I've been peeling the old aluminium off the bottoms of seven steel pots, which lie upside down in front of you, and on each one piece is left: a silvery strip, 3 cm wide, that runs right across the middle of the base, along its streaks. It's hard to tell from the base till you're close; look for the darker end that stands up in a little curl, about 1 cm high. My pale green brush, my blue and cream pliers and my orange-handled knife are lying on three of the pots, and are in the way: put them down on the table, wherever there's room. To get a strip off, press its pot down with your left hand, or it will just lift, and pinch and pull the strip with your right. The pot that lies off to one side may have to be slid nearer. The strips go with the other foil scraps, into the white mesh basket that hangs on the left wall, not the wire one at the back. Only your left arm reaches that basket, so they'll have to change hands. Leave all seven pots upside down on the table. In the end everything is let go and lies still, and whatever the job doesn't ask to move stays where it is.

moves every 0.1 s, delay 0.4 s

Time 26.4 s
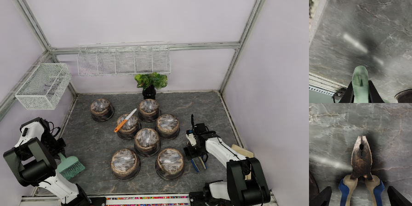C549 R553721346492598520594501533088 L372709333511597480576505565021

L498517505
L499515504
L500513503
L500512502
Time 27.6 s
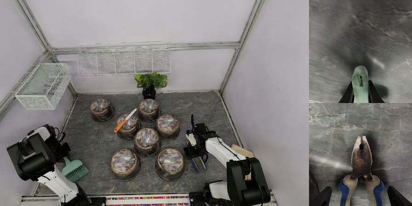C549 R553721346492598520594501533088 L372723333510598480576505565021

L502502500498500499523
L503502500
L503502501
L503502501
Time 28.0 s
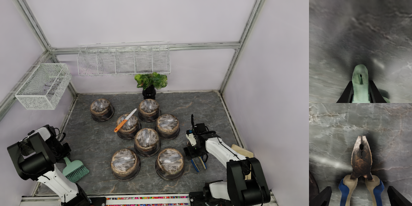C549 R553721346492598520594501533088 L372724333510597480576506565036

L503502501
L503502501
L503502501
L503502501
L503502500
L502502500
L502502500
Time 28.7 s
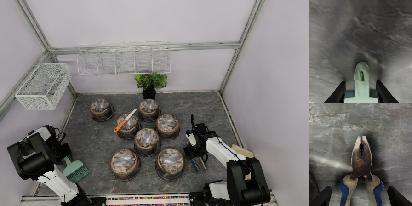C549 R553721346492598520594501533088 L371724333510597479576506565047

L502502500
R500497500 L502487500
R500493499 L502472500
R500490500 L502458501
R500486501 L509452507504504500500
R500482502 L518450509508508500500
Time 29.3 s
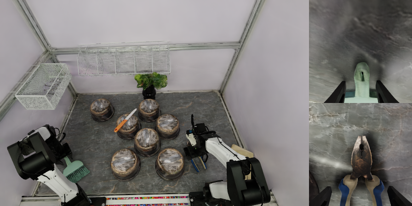C549 R553721346492598520594501533088 L371724333510597479576506565047

R500484502 L520459507507509500500
R500484501 L526465512510512499500
R500484500 L529469517512515500500
R500486500 L526475515511513500500
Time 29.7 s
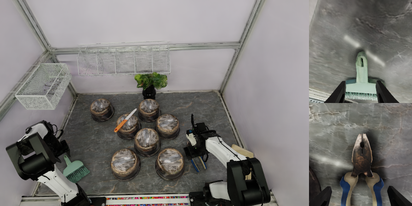C549 R553719345492598518594501533088 L372714335510597479578506563047

R500484501 L529477518512515500500
R500483501 L531481520513516500500
R500484501 L526485517512513500500
R500483501 L530485521514515500500
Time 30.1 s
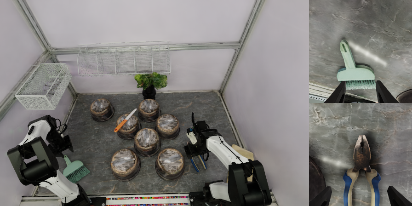C549 R553715345492598518594501533088 L380707339507599485586501552047

R500483500 L532486523515516500500
R500485500 L526487521514513500500
R500484500 L529486524515515500500
R500484499 L531485526516516500500
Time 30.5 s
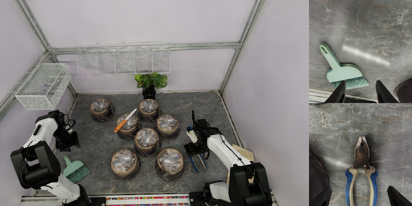C549 R553712346492598518594501533088 L389704344507599492592497538047

R500485500 L526486523515513500500
R500483500 L530485525516515500500
R500483500 L532485526517516500500
R500485500 L526485523516513500500
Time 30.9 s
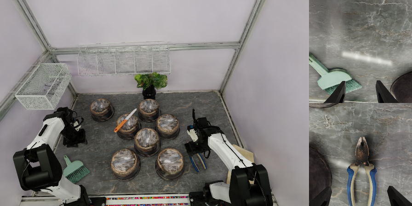C549 R553709346492598518594502533088 L398702349506600499597494524047

R500484500 L530484525517515499500
R500483499 L532483528518516499500
R500484500 L527483525516514499500
R500483500 L531482527517516499500
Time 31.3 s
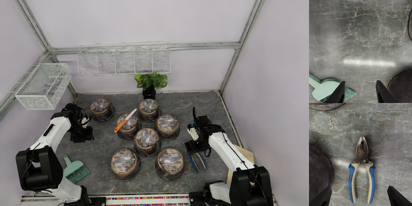C549 R553705346492598518594502533088 L407701355507599507599493507047

R500483499 L533481530518517499500
R500485499 L528481528517514499500
R500483500 L532480531518516498500
R500483499 L534479534519517498500
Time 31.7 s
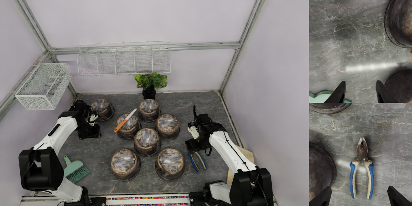C549 R553703346492598518594502533088 L415700360509599514600492494047

R500484499 L530479532518515498500
R500485499 L533479534518516497500
R500485498 L531478533518515497500
R500485499 L530478534517514497500
